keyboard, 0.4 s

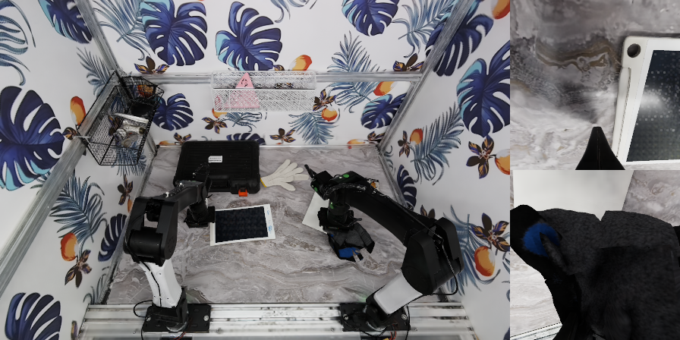R 261 768 358, 14 99 -7, 97 -15 -21, 31. L -202 873 431, 1 100 -2, 99 -1 11, 0. Camera 897, -1 77 63, 100 1 0

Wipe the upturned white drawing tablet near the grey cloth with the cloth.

R> d84 f26 s16 i2 e5 l6 x31 L> r1
